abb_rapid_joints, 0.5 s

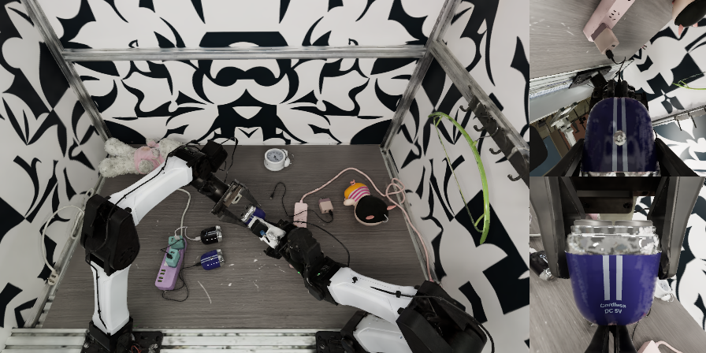R joints 43 68 22 29 8 -32, 282 -72 164, 78 55 -28, 60 -58 54, 9. L joints -28 118 105 -70 62 -60, 284 -28 210, -40 -80 -45, 60 -60 53, 57. Camera -132 -67 891, 63 0 -78, 0 -100 0
T_ROB_R: MoveAbsJ [43.4,67.7,22.2,29.2,7.9,-31.6], vmax, fine, tool0;
T_ROB_R: g_MoveTo 8.6;
T_ROB_L: MoveAbsJ [-28.4,117.9,105.4,-69.8,62.5,-60.2], vmax, fine, tool0;
T_ROB_L: g_MoveTo 57.0;

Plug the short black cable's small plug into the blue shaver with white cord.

T_ROB_R: MoveAbsJ [44.7,66.3,25.1,28.5,8.5,-31.6], vmax, fine, tool0;
T_ROB_R: g_MoveTo 0.0;
T_ROB_L: MoveAbsJ [-29.2,119.4,104.6,-67.6,58.1,-61.0], vmax, fine, tool0;
T_ROB_L: g_MoveTo 15.7;
